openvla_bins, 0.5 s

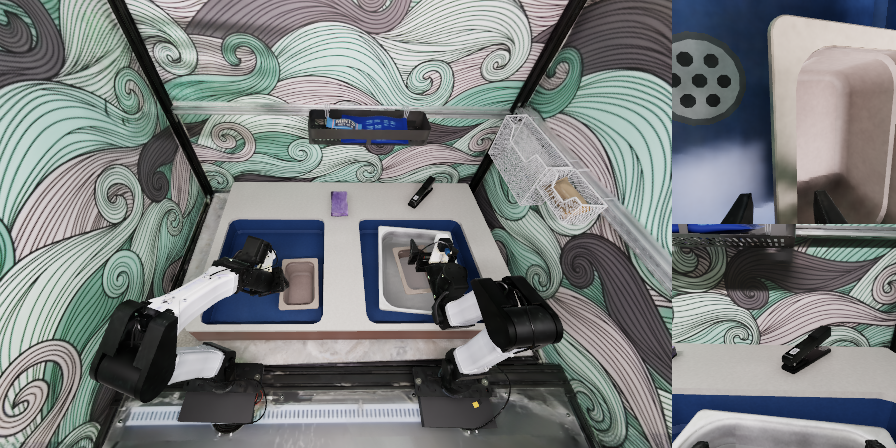R 290 58 862, -2 -75 66, 100 -2 2, 92. L -173 193 850, 33 35 88, 93 -27 -25, 36. Camera 857, 2 -63 -77

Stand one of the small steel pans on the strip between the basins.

128 128 128 128 128 128 255 137 136 150 127 129 127 96
